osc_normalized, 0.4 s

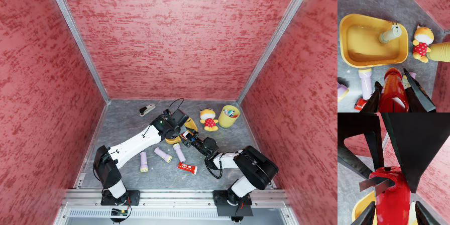R 317 -34 188, 69 72 3, 63 -63 45, 52. L 307 -12 229, 53 -31 -79, 26 -83 50, 35. Camera -114 61 901, 63 -2 -78, 0 -100 2

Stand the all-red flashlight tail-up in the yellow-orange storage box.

[-0.222, -0.101, -0.063, -0.077, 0.164, 0.053, -0.17, 0.073, -0.030, -0.009, 0.127, 0.016, -0.094, 1.00]
